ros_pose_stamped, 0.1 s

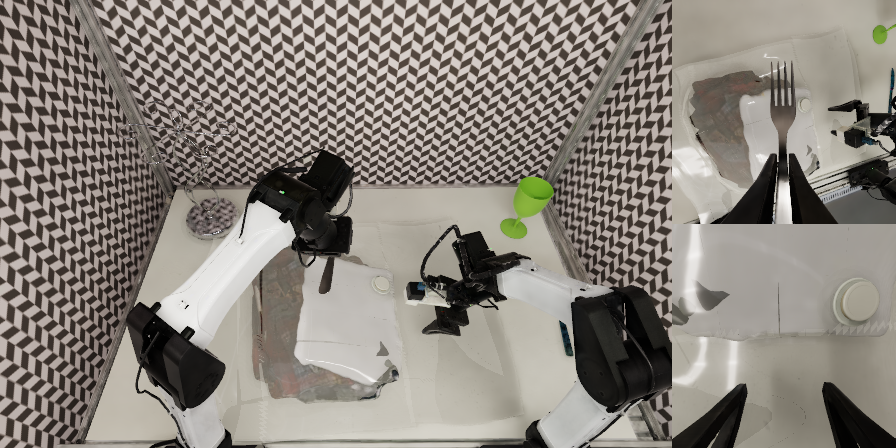R 291 -132 60, 3 55 -83, 100 1 5, 79. L 332 75 263, 33 -23 -92, -18 -97 18, 11. Camera -109 67 878, 63 0 -78, 0 -100 0
right_pose: {position: {x: 0.2908, y: -0.1315, z: 0.0598}, orientation: {x: -0.669, y: -0.686, z: -0.218, w: 0.188}}
right_gripper: {position: 0.0791}
left_pose: {position: {x: 0.3317, y: 0.0745, z: 0.2625}, orientation: {x: 0.976, y: -0.075, z: 0.176, w: 0.105}}
left_gripper: {position: 0.0106}

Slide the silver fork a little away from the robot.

right_pose: {position: {x: 0.2846, y: -0.1128, z: 0.0479}, orientation: {x: -0.672, y: -0.677, z: -0.215, w: 0.208}}
right_gripper: {position: 0.0788}
left_gripper: {position: 0.0000}
